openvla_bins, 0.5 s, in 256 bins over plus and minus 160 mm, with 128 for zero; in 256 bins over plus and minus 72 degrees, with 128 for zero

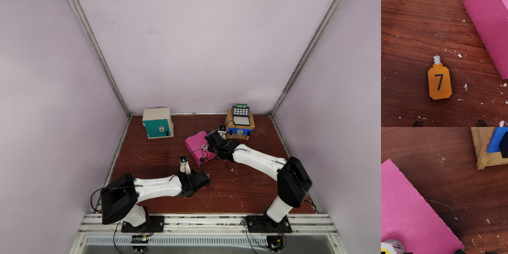R 159 100 874, 10 -9 99, 98 19 -8, 56. L -26 250 828, -9 -10 99, 98 -17 7, 42. Camera 873, -2 -64 -77

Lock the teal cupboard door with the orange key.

128 128 128 128 128 128 150 127 136 137 124 128 130 116
